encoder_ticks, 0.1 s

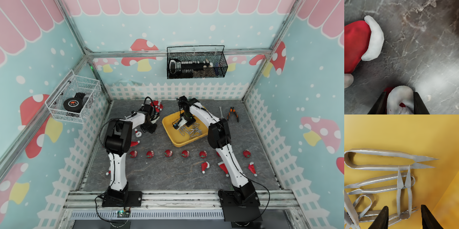R joints 29 150 139 -72 3 -98, 471 -64 37, 13 -2 -99, 81 58 10, 41. L joints -14 122 83 -36 4 16, 432 189 14, 22 -12 -97, -49 -87 0, 32. Camera -121 42 884, 63 0 -78, -1 -100 0
2373,3755,3627,1226,2086,932,41,1888,3433,2988,1635,2090,2234,32

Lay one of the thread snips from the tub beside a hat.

2374,3756,3633,1223,2087,932,40,1884,3395,3027,1562,2087,2230,28
